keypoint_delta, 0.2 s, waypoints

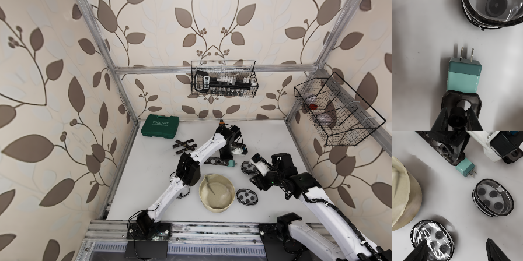R 258 738 353, -36 80 48, 81 1 59, 61. L 144 834 509, 13 99 2, -1 2 -100, 20. Camera 887, -3 75 66, 100 4 0

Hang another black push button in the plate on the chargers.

R500500500504500503496500497 L501501498499500501498502492
